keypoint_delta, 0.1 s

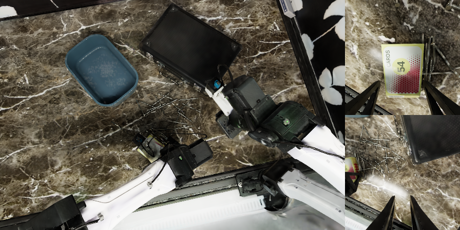R 150 615 124, -22 94 27, 76 -1 65, 30. L -29 725 4, -21 97 16, 62 1 78, 86. Camera 747, 1 98 19, 100 -1 0

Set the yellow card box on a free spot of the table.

R500500500493500493508500506 L500500500496500495504500505
